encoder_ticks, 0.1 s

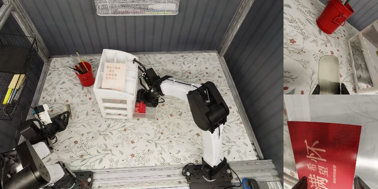R joints 30 118 80 -32 -17 41, 360 -31 29, 11 42 -90, -11 -90 -43, 58. L joints 35 75 9 33 50 -14, 288 346 82, 88 -33 -35, -6 -80 60, 28. Camera -94 -2 851, 53 -3 -85, -5 -100 0
2391,3392,2954,1684,1854,2517,58,2441,2901,2154,2428,2620,1889,28

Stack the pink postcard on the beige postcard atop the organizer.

2383,3382,2916,1729,1816,2520,58,2348,2861,2141,2587,2504,1611,0
